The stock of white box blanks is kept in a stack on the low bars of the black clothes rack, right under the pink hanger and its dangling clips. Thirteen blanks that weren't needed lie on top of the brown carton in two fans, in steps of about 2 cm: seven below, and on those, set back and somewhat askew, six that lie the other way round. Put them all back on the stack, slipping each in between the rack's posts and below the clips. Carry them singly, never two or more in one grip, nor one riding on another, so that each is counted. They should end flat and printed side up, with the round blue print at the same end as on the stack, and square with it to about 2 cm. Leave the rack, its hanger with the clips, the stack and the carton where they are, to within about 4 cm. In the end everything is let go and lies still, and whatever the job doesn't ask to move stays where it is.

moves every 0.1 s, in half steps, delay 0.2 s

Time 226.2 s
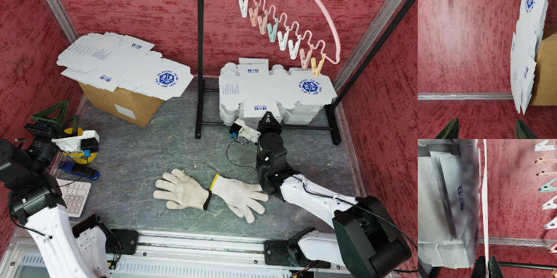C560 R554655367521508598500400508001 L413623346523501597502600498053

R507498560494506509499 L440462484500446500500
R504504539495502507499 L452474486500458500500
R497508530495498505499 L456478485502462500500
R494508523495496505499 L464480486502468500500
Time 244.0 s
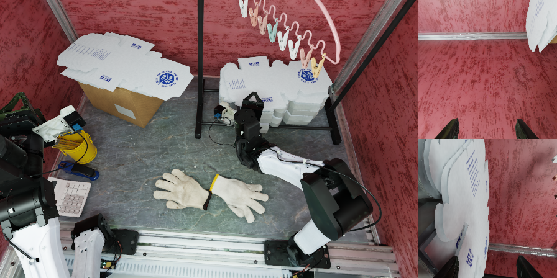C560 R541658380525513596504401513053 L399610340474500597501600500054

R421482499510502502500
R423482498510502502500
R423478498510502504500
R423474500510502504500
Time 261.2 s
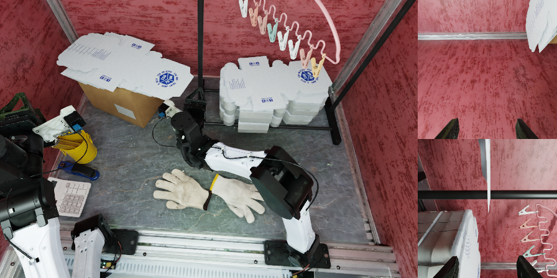C560 R496652381519503598503400502053 L399610340474500597501600500054

R455492501
R470498497
R474502498
R480500499498500498500
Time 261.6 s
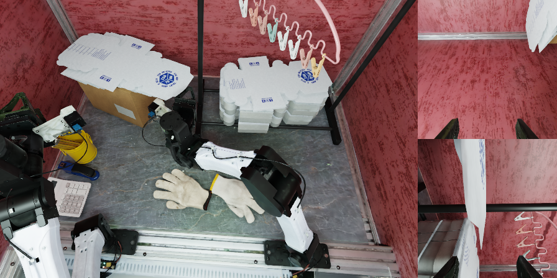C560 R490651381519501598504400500053 L399610340474500597501600500054

R479500503
R480502499
R484504499
R486504500499500496500
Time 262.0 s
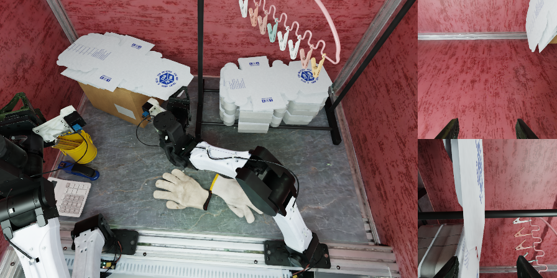C560 R486650381519501598504400500053 L399610340474500597501600500054

R486504500
R484504499500500498500
R484502499
R490500498
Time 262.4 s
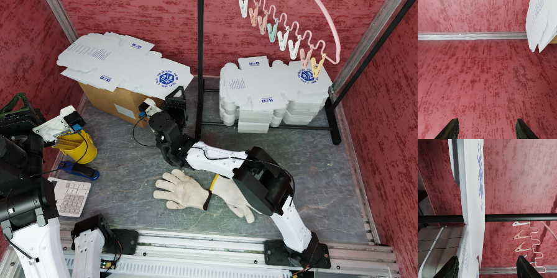C560 R484650381519500598503400500053 L399610340474500597501600500054

R496500499
hold
hold
R530502501
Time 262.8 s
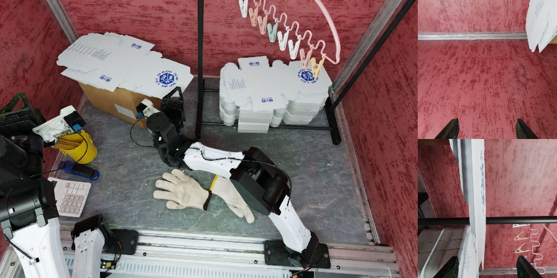C560 R482651381518500598503400500053 L399610340474500597501600500054

R559506501496498501500
R585508499
R601486502497498508500
R605462503502498514500
R599456500503496519500
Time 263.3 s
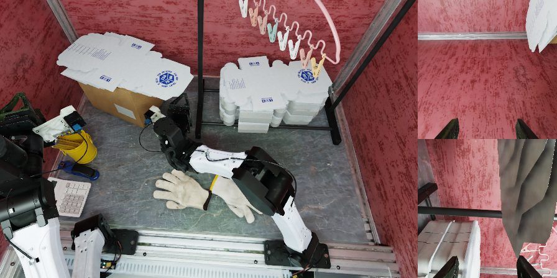C560 R492658380519505598496400506053 L399610340474500597501600500054

R596468497501494516500
R592480496502492514500
R591484498500492514500
R591484498500492514500
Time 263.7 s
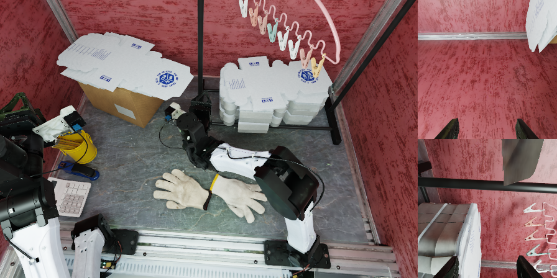C560 R508656381520507598500400507053 L399610340474500597501600500054

R589480498502492514500
R590482496502492514500
R588486494502492512500
R586486494500492512500
